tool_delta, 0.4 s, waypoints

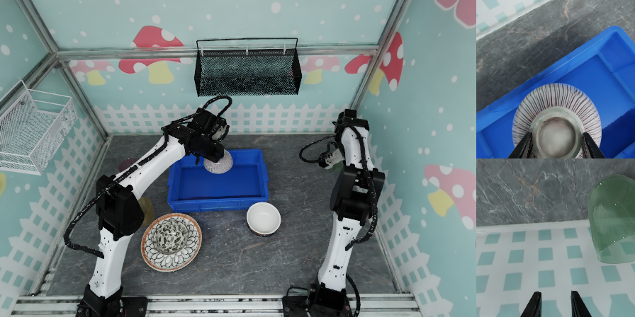R 442 747 589, 52 85 7, -2 -8 100, 28. L -80 702 605, 29 83 48, 85 0 -53, 41. Camera 884, 0 77 64, 100 0 0

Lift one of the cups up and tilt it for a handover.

R532546498501473500501 L503501497500501500459
